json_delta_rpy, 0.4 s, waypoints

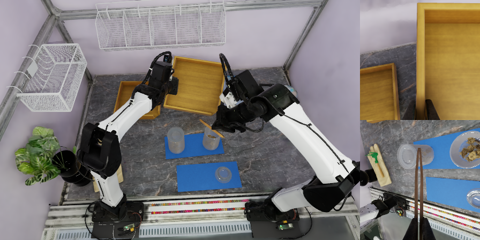R 227 -69 279, 13 52 -84, -2 -85 -53, 8. L 498 96 220, 81 -17 -56, -22 -98 -2, 8. Camera -126 38 888, 53 2 -85, 0 -100 -2

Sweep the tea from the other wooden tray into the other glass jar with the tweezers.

{"right": {"position": {"x": -2.7, "y": -2.4, "z": -4.5}, "rotation": {"roll": 2.1, "pitch": 4.1, "yaw": -10.3}, "grip": 0.00}, "left": {"position": {"x": 25.1, "y": 7.6, "z": -77.5}, "rotation": {"roll": 3.2, "pitch": 13.5, "yaw": 2.5}, "grip": 0.00}}
